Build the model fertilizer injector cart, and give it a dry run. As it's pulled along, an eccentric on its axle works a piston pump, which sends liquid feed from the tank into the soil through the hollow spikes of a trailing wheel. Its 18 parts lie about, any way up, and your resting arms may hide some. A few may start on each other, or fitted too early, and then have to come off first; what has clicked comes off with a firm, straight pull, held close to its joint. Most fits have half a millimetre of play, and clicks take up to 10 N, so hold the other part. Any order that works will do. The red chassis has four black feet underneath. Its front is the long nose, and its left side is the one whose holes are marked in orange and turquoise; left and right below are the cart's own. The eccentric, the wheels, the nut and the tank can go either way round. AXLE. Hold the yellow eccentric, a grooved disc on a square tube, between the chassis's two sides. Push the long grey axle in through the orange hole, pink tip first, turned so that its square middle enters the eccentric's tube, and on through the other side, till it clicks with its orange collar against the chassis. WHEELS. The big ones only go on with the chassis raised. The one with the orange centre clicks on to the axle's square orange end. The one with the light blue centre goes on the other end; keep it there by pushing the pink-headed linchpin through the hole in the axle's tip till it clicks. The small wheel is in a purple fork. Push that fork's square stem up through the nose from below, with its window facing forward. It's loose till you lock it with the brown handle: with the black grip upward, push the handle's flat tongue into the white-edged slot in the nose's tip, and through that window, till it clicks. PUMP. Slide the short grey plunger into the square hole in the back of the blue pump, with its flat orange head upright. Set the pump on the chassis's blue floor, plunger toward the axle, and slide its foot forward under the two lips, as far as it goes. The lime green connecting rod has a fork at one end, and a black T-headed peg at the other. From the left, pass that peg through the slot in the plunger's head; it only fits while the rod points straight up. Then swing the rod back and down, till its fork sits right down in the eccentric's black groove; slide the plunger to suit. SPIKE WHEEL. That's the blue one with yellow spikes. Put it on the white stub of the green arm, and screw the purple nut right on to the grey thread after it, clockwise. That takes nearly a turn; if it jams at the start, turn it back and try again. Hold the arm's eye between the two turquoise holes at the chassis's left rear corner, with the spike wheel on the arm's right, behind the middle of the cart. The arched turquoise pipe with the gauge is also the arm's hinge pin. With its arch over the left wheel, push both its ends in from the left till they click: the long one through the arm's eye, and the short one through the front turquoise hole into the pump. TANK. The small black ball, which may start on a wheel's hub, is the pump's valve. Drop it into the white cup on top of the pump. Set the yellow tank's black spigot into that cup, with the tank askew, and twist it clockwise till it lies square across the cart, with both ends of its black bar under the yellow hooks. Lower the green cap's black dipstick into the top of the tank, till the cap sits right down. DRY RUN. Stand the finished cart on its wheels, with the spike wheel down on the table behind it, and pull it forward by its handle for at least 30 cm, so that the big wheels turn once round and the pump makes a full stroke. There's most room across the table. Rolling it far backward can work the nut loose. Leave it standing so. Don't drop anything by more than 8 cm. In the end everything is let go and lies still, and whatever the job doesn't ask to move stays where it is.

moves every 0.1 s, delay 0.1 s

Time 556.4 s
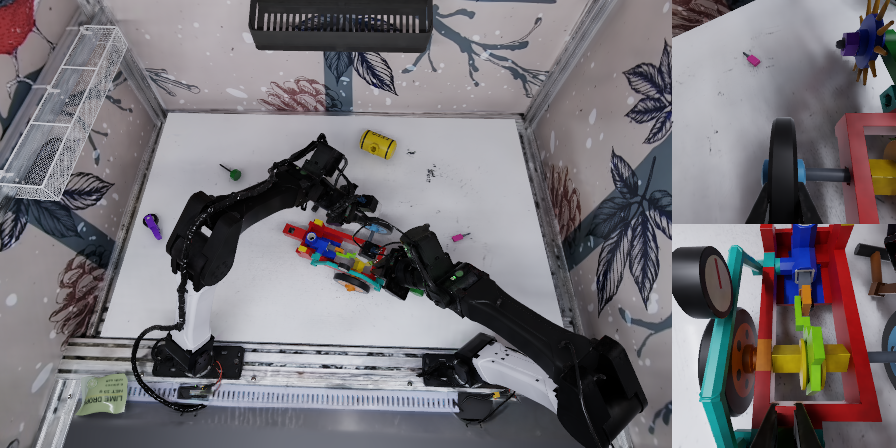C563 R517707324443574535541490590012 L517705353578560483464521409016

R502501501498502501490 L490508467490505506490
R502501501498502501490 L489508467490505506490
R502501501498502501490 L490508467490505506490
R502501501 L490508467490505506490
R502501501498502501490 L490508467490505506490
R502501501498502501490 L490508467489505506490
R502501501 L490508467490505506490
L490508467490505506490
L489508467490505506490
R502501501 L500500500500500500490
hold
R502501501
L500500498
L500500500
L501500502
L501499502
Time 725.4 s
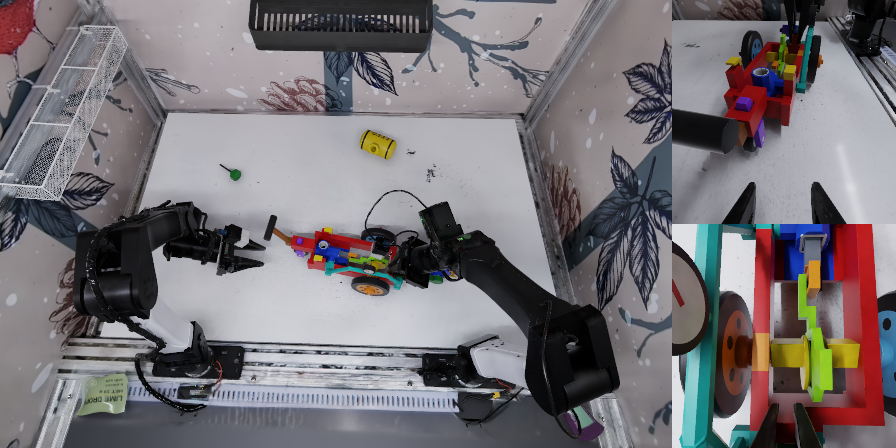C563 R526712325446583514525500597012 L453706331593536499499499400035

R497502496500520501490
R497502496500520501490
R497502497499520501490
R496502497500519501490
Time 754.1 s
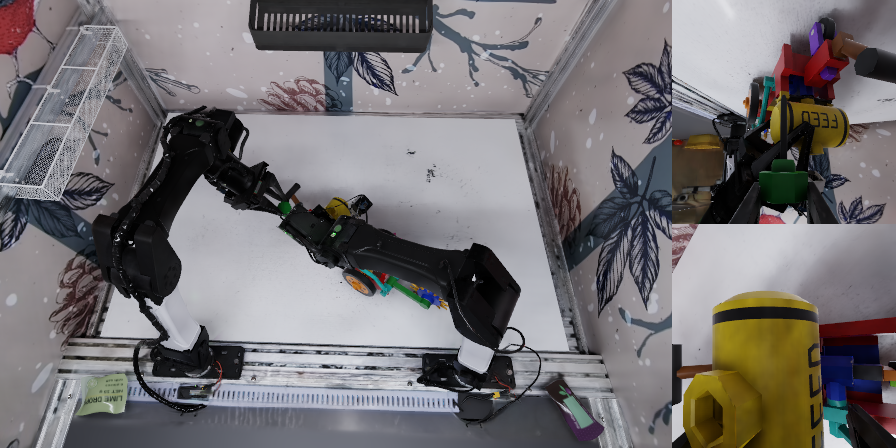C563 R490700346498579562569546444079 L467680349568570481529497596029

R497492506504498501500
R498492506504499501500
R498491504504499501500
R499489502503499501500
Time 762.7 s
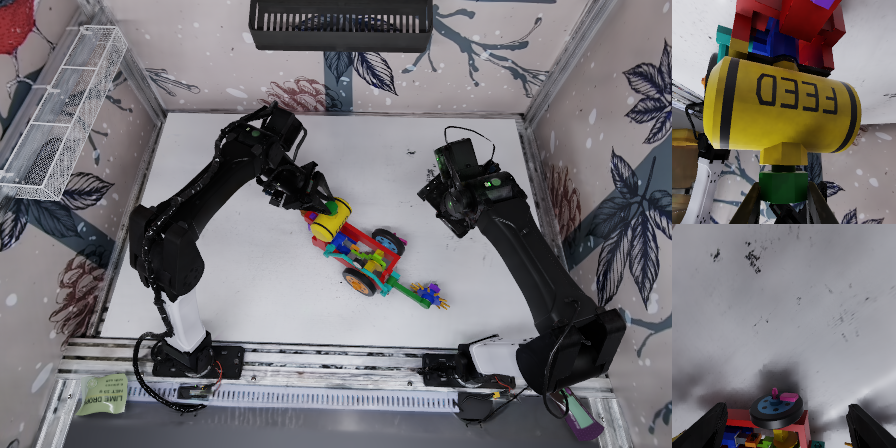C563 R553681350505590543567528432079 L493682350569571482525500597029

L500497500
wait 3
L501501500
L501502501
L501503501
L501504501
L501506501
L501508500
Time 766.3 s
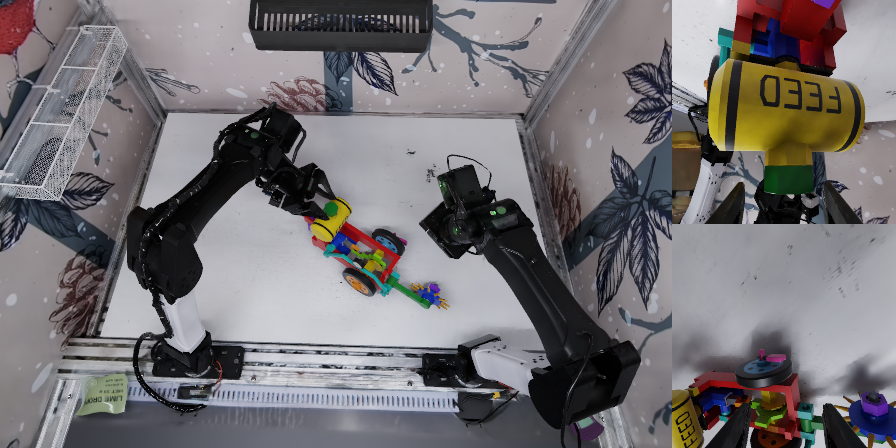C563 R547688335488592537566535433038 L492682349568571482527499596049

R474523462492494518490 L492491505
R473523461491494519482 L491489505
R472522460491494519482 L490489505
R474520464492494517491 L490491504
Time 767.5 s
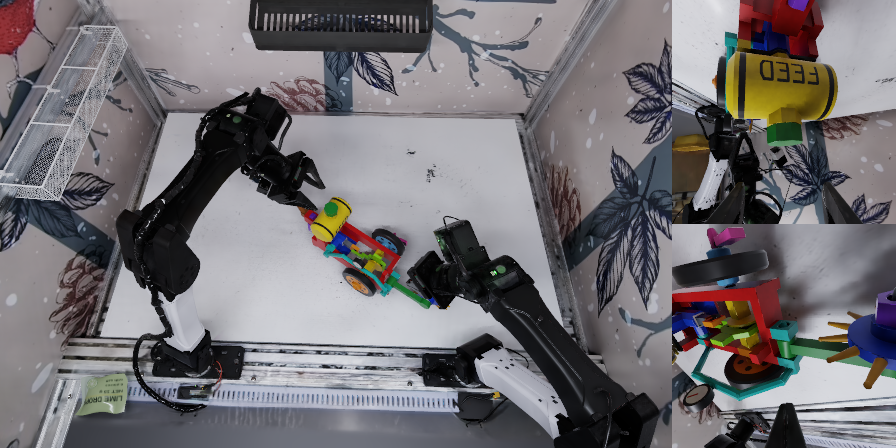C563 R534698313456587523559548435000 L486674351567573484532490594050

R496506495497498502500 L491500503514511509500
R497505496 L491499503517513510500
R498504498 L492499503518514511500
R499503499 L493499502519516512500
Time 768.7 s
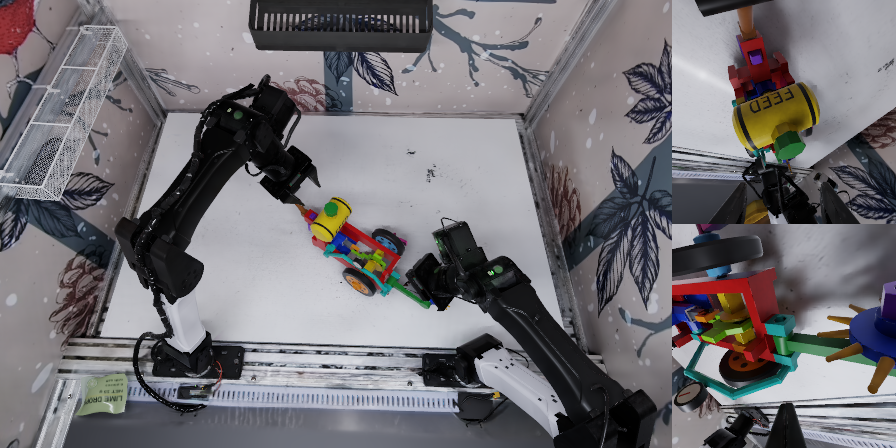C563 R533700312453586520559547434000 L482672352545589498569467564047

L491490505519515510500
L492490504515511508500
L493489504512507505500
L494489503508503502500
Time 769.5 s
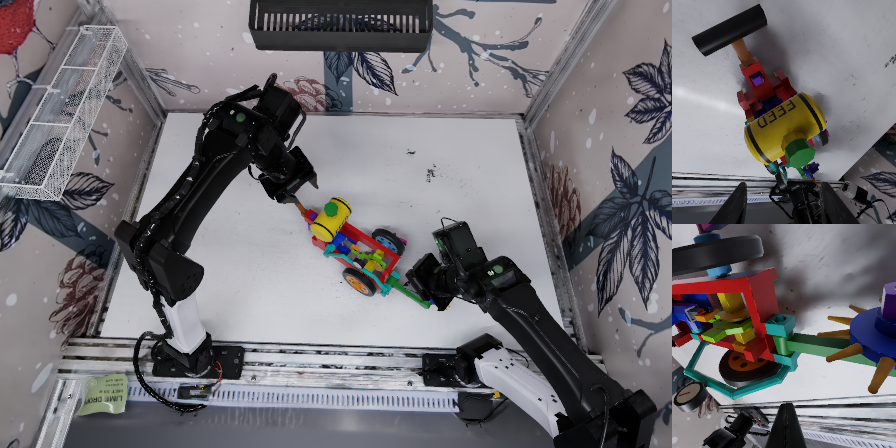C563 R533700312453586520559547435000 L480672353538592505580465549047

L499493502503500500500
L499497502
hold
L498502501504504503500
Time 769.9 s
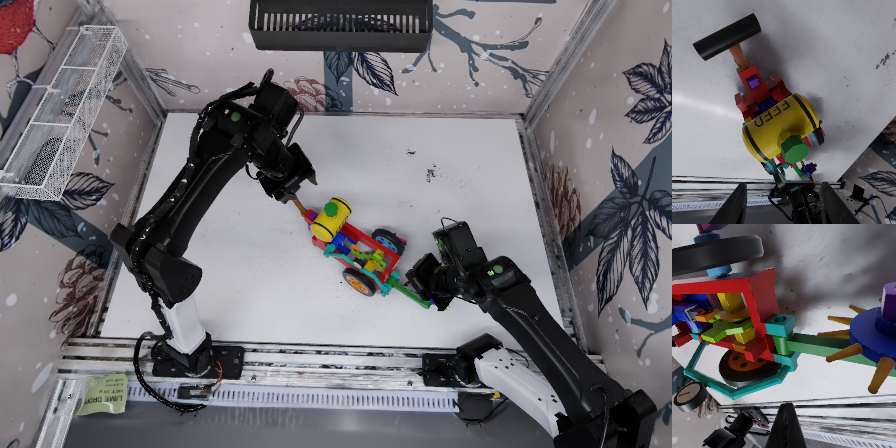C563 R533700312453586520559547435000 L480670354538592508580463548047

L497502501508508506500
L496503502510511508500
L497505502511512508500
L496508504510511508495
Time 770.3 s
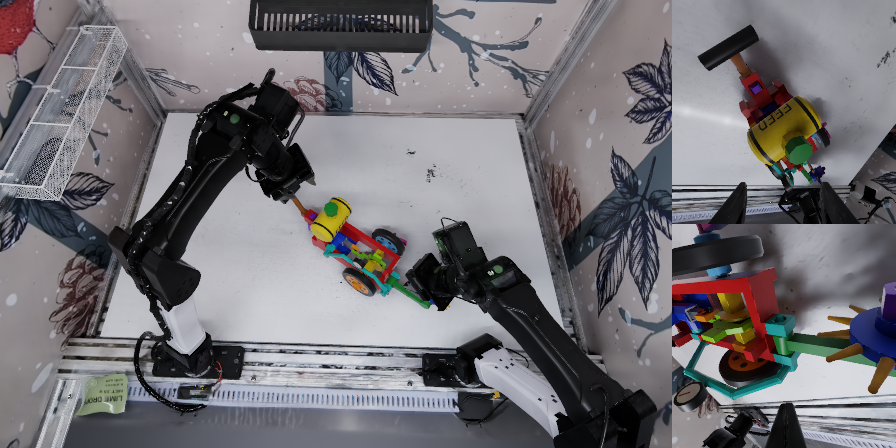C563 R533700312453586520559547435000 L478669353534593513585463537047

L496510505510511509495
L496510506512513510500
L496509506514515512500
L495508507514516513500
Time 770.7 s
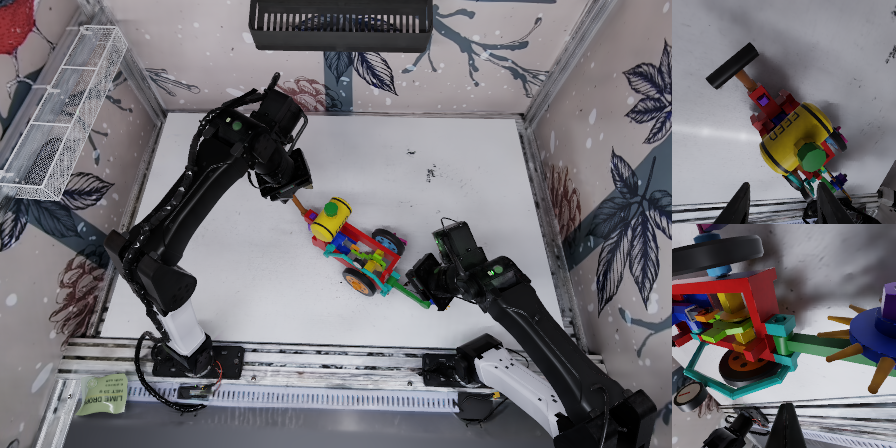C563 R533700312453586520559547435000 L477671353528594518592468523043

L495507509515516513500
L494507509514515512500
L494507508513514512500
L496506509512512511500
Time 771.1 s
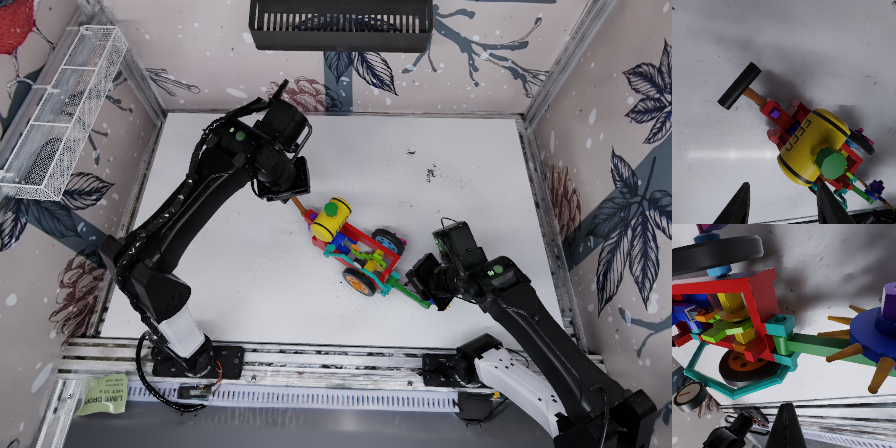C563 R533700312453586520559547435000 L475672354521594527597477505043

L497505509511512510500
L496508509512513512500
L494510508513514514500
L494512508514515515495
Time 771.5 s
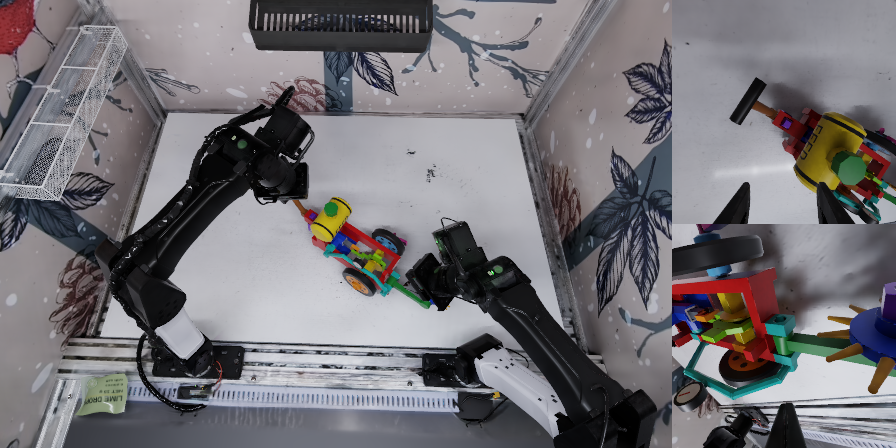C563 R533700312453586520559547435000 L473674355515593534599488490043

L495512509514515516495
L496512511513514514495
L497512511513513513500
L497512511512511512500
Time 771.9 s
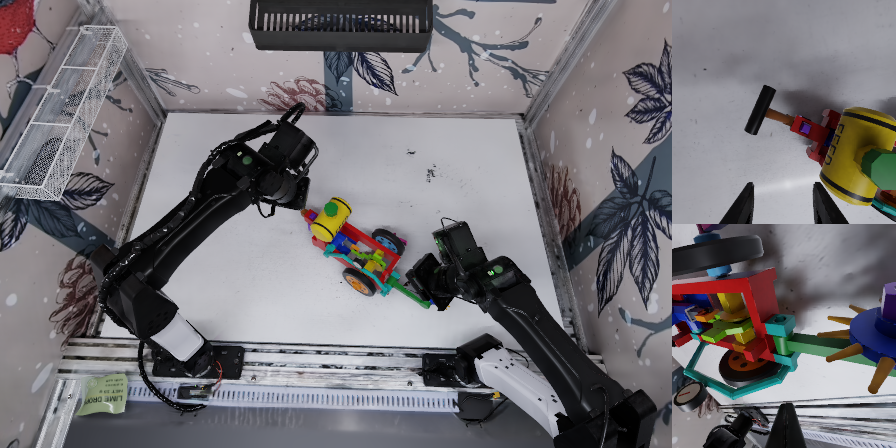C563 R533700312453586520559547435000 L471677355508590542597504474036

L497510510511510511500
L497511510512511513500
L496514510513512515500
L495517509513514517500
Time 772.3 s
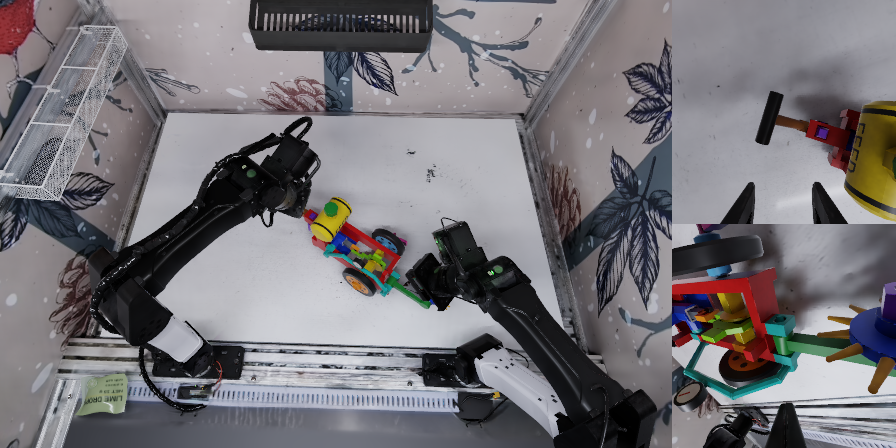C563 R533700312453586520559547435000 L469681355502587550592519464036

L495516510514514518500
L497509510511510513500
L498507510511509512500
L498505510511508511500
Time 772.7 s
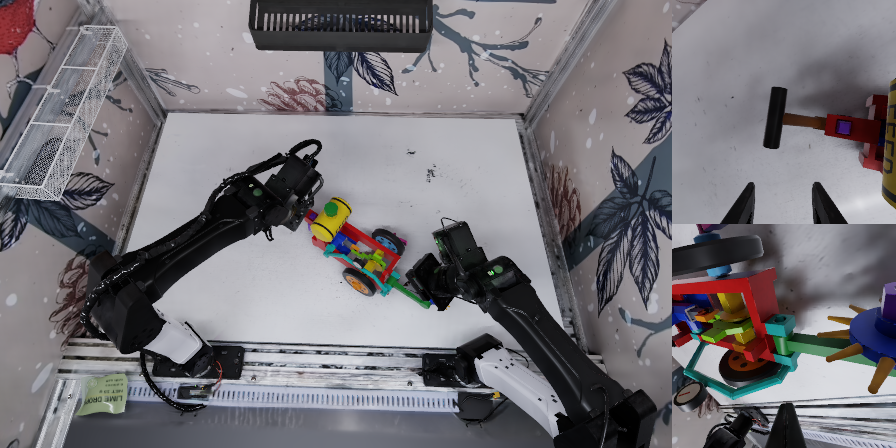C563 R533700312453586520559547435000 L467686356496582558582535455036

L497509507510508512500
L498507506508505509500
L499505507508505508500
L499505507508505508500
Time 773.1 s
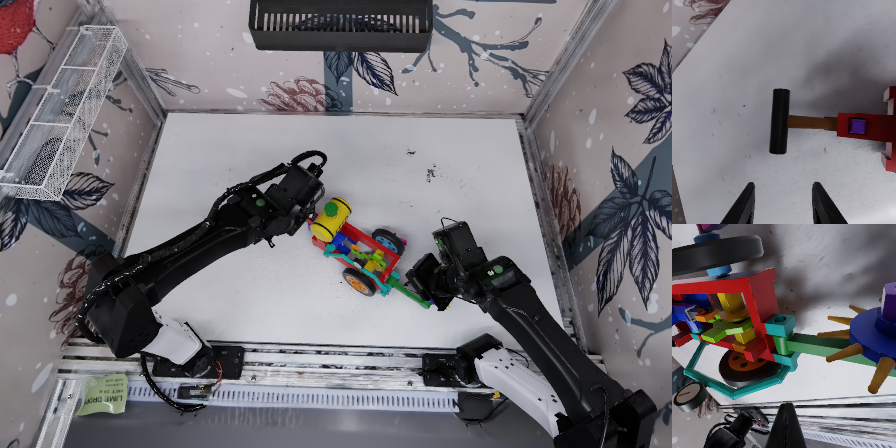C563 R533700312453586520559547435000 L466688357493577563574547452036

L498508505508506509500
L498508505508505509500
L499505505506503506500
L500501505505502503500
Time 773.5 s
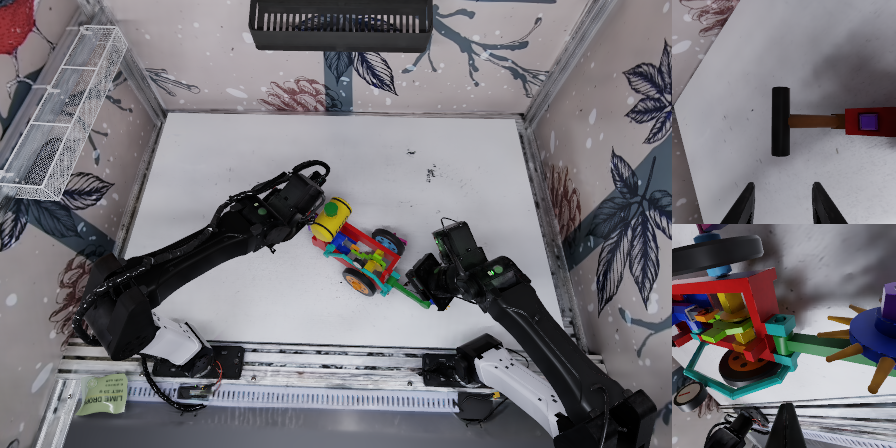C563 R533700312453586520559547435000 L465691357490573567566555450036

L501500505504500500500
L501502504503500500500
L500503503
L500504502
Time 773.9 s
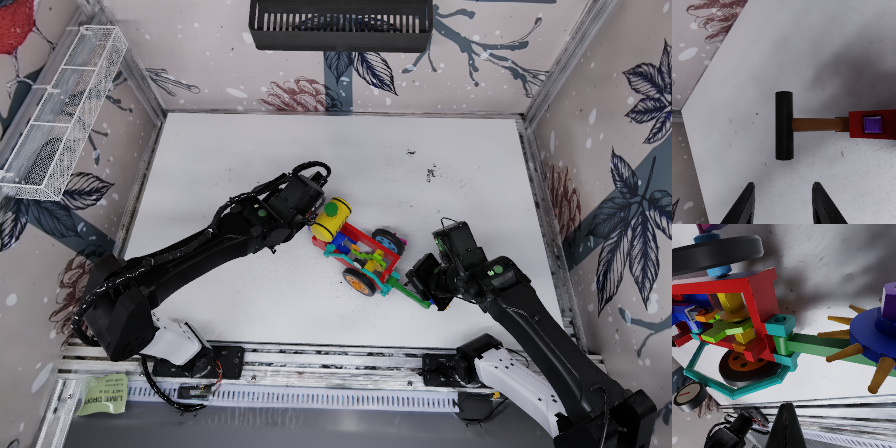C563 R533700312453586520559547435000 L465690358490572569565557450036

L500503501
L500502501
hold
hold
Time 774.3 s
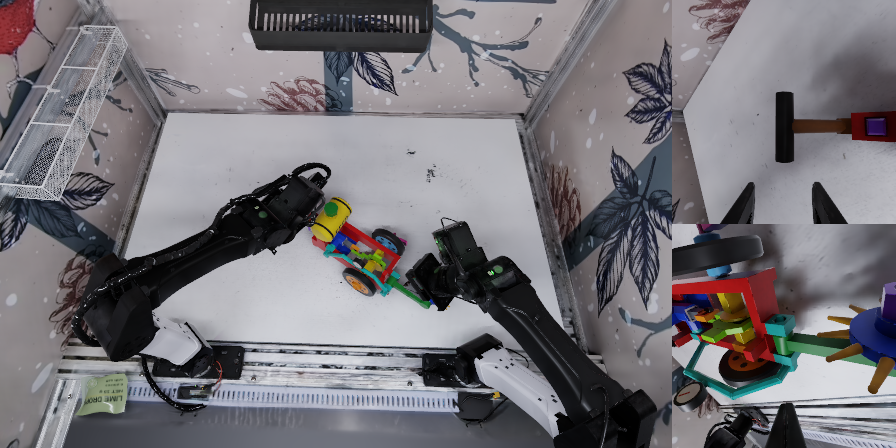C563 R533700312453586520559547435000 L465690358490571570566558451036

hold
hold
R502495500501500501514 L500504503
R505490501501499502509 L499508506
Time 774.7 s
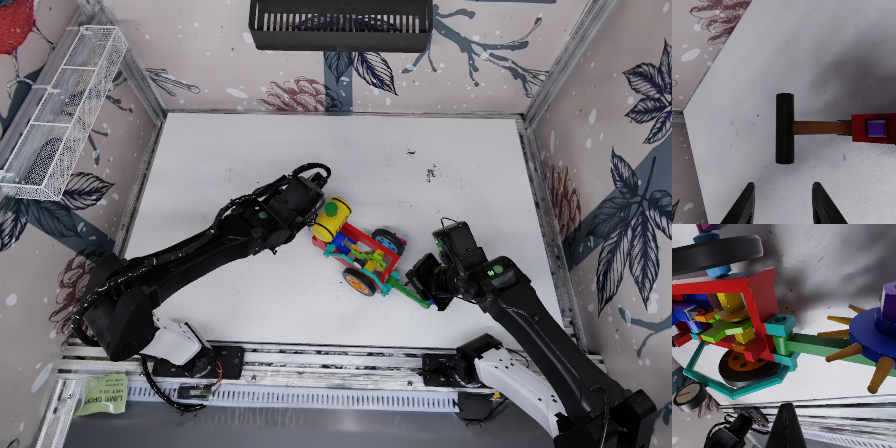C563 R533700312453586520559547435003 L465690358490571570566558451036

R510479502502497504519 L498514513
R513468503503494507511 L497520518
R518462504505489511507 L497524520
R522464501506485514500 L498524519
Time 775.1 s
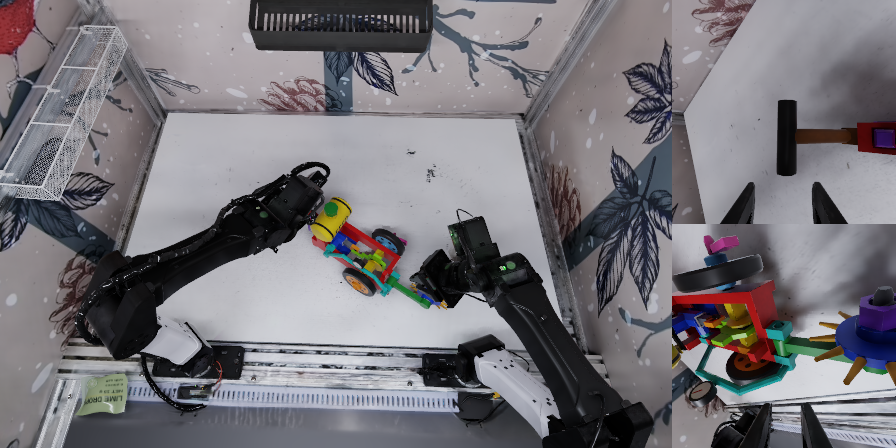C563 R540694314451584523556550434021 L464693362489570571566558453036

R520476497505483514505 L500519514
R513483493505481514505 L502514511
R507487492506480513510 L502511508
R507487495507482513508 L501510505
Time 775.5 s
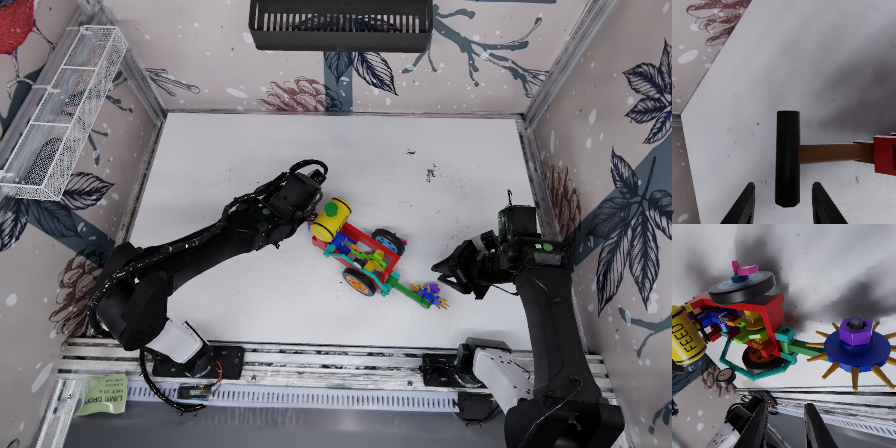C563 R549691315441578519555556438029 L465696365490569572566559453036

R515490499509482515509 L500510503497501499500
R521494501510481518505 L500510503497501499500
R522506501510482518508 L500510502497500500500
R518514501512482517506 L500510502497500500500
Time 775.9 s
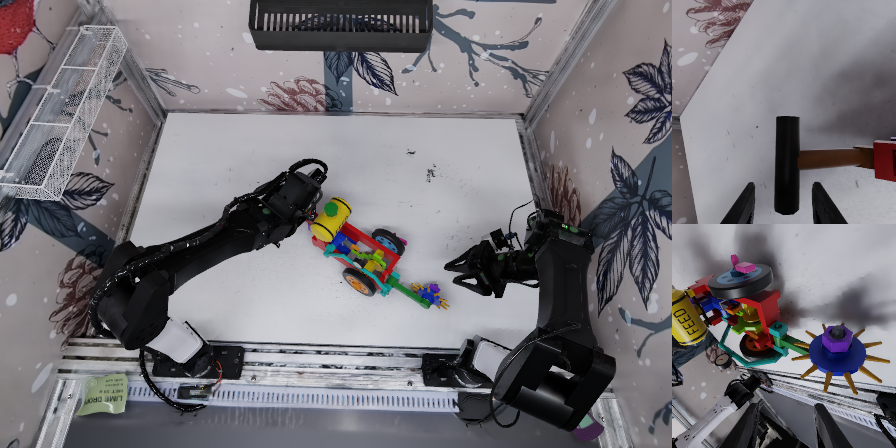C563 R559694316429569514553565445040 L465697365491569572566558453036

R508508500512485512500 L500508501
R503515499510488510500 L500505501
R502520499508492509500
R502521500505495509500
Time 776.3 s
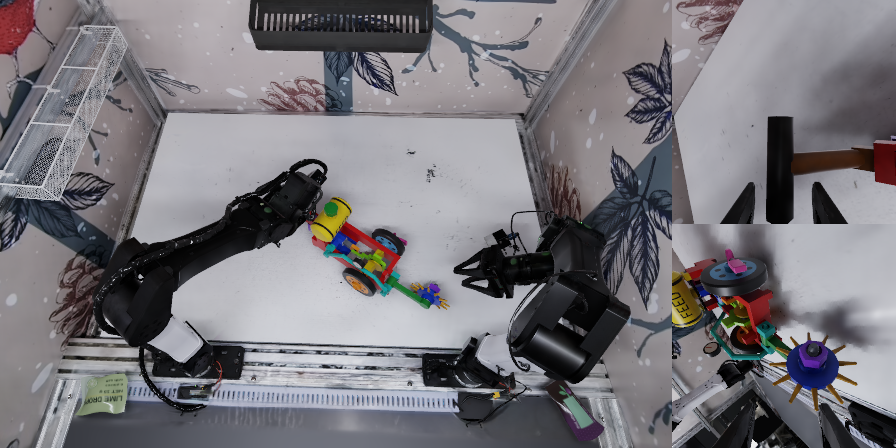C563 R562701315422562509553573457043 L465699366490571570566557451036

R503522503505497507500
R501519504506497505500
R500516503505498505500
R496512502504499504500
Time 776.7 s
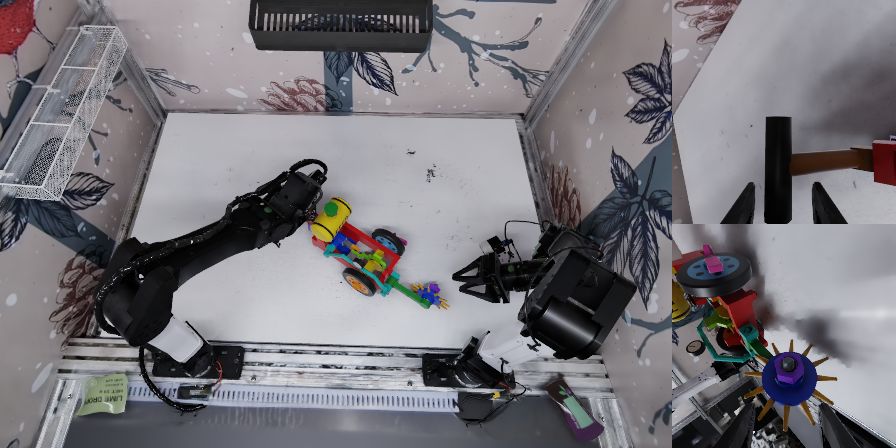C563 R563709315419558507552576461043 L465699366490571570566557451036

R492508502503500504500
R490505501502500504500
R491502502502501504500
R490500503501502504500
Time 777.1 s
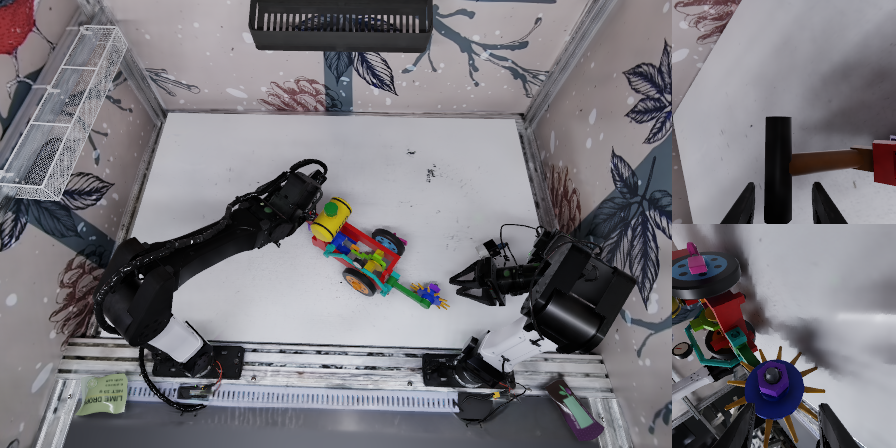C563 R563712315419559507552577464043 L465699366490571570566557451036

R489499502500502504500
R488499501500502505500
R487498501500502504500
R489497502500503504500
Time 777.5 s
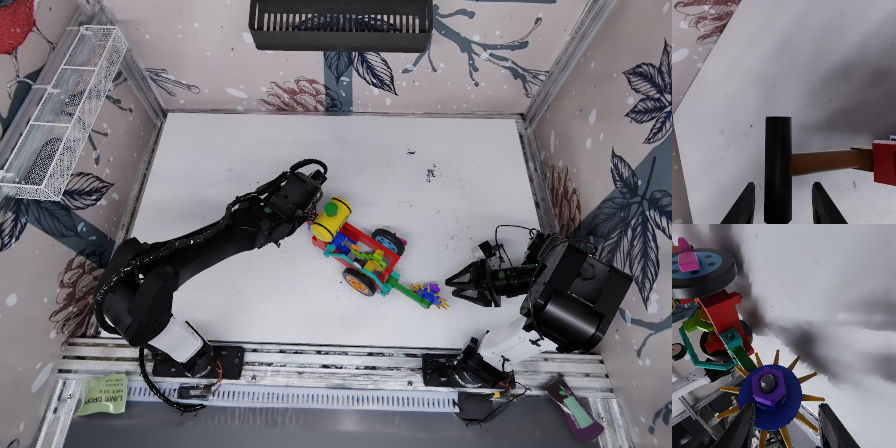C563 R560714314419558507552577464043 L465699366490571570566557451036

R491495503500503504500
R494493504500503504500
R495493503500503504500
R495492503500502504500
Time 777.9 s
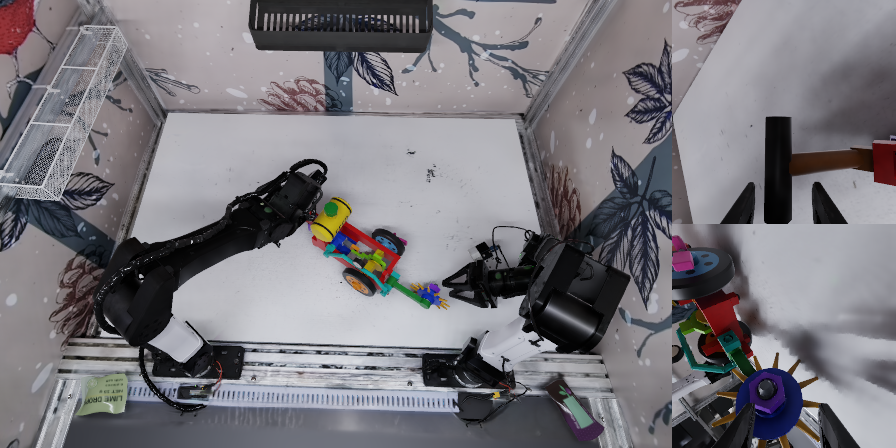C563 R560715314419558507552577464043 L465699366490571570566557451036

R495492502500502504500
R495493501500502503500
R496494500
R497496499
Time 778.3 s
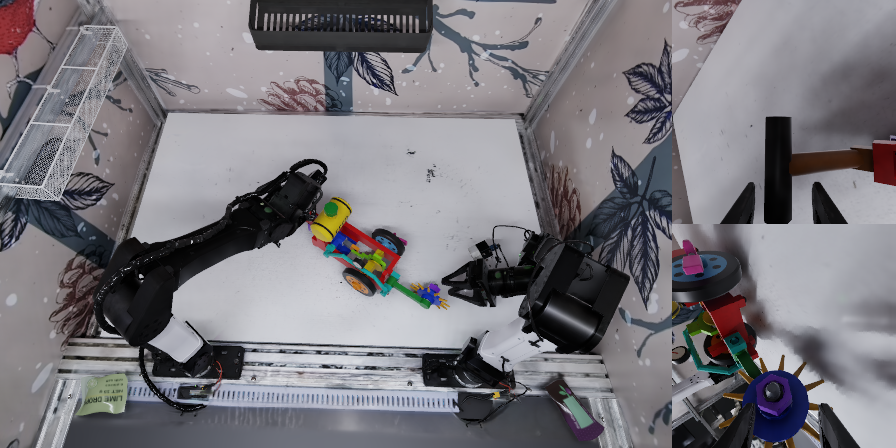C563 R559714316418557510550579464043 L465699366490571570566557451036

R498498498
R499499498
R499500498
hold
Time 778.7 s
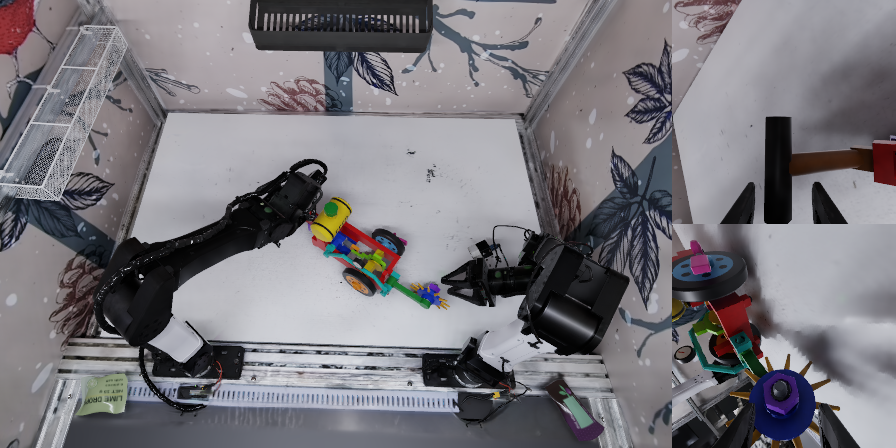C563 R558713315417556510549579463043 L465699366490571570566557451036

hold
L500499501500500500464
L500499501500500500464
L500499500500500500485
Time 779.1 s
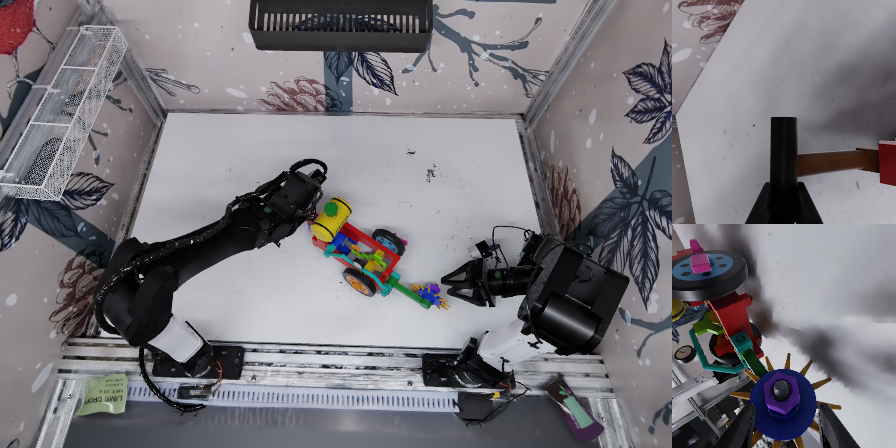C563 R558713315417555509549579463043 L464699366489571570566558452016

L502500499500501499486
L501500499500501499486
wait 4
R495502500
R491504500
R492504501
R494504505503501499500
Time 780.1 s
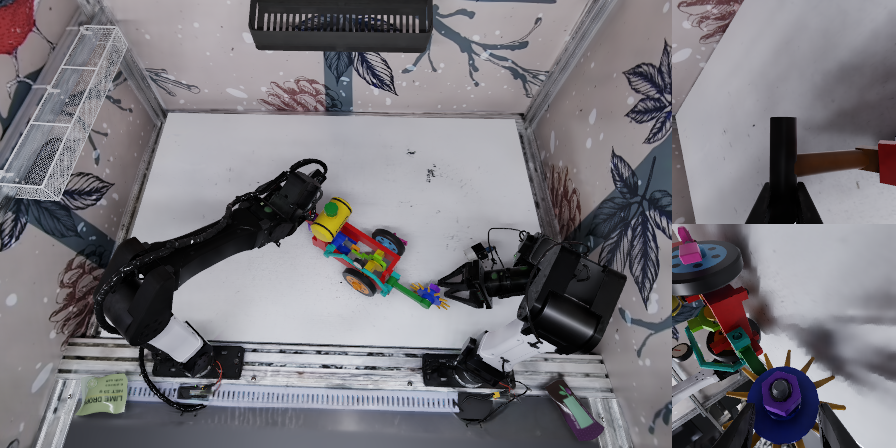C563 R555714313416555505548578461043 L464699366490571570566558452016

R496503508504502498500
R495504507504502498500
R495504507504502499500
R496504508505502499500
